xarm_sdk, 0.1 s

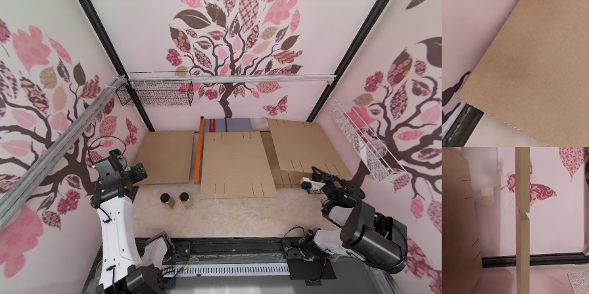R 309 -401 175, 98 20 -3, 5 -8 100, 4. L 268 455 247, 67 35 -66, 46 -89 0, 75. Camera -58 63 800, 64 0 -77, -2 -100 -1
right.set_servo_cartesian([309.3, -401.2, 174.5, 92.0, -5.1, 101.5])
right.set_gripper_position(37)
left.set_servo_cartesian([268.5, 454.5, 247.5, -179.8, -48.8, 27.5])
left.set_gripper_position(697)

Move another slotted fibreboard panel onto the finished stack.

right.set_servo_cartesian([309.1, -396.5, 167.2, 89.0, 5.7, 105.2])
right.set_gripper_position(0)
left.set_servo_cartesian([268.6, 454.5, 247.3, -179.9, -48.8, 27.5])
left.set_gripper_position(698)
